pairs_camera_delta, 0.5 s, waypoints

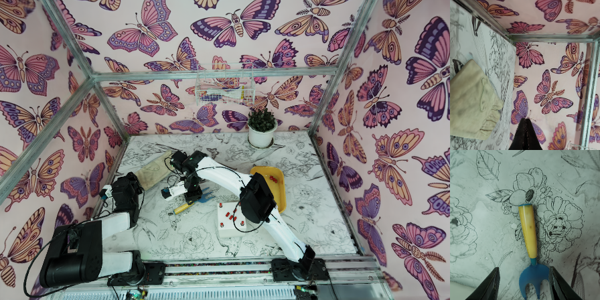R -159 205 846, -27 71 65, -42 -69 58, 53. L -419 107 869, -37 -53 76, -11 -79 -60, 0. Camera 874, -2 -65 -76

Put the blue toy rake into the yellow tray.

R: position x=-3 y=+16 z=+18 rotation rx=-2.1 ry=-5.7 rz=-6.0 grip=+1 | L: position x=+0 y=+0 z=+0 rotation rx=+0.1 ry=+0.0 rz=+0.0
